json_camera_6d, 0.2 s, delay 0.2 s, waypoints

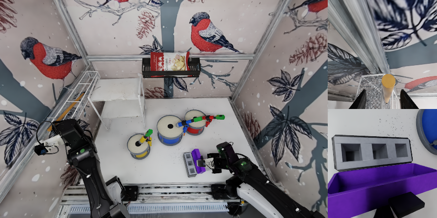R 239 317 785, -50 29 82, -1 -94 33, 0. L -481 82 599, -88 -27 40, -2 -81 -58, 44. Camera 879, 0 -65 -76
{"right": {"position": [0.239, 0.317, 0.785], "rotation": [-0.866, -0.158, -0.474, -0.010, -0.943, 0.334], "gripper": 0.000}, "left": {"position": [-0.481, 0.082, 0.599], "rotation": [-0.478, 0.516, -0.711, -0.017, -0.815, -0.580], "gripper": 0.044}}

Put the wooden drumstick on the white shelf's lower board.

{"right": {"position": [0.220, 0.291, 0.768], "rotation": [-0.929, -0.130, -0.347, 0.022, -0.955, 0.296], "gripper": 0.000}, "left": {"position": [-0.497, 0.074, 0.594], "rotation": [-0.455, 0.547, -0.702, -0.007, -0.791, -0.612], "gripper": 0.043}}
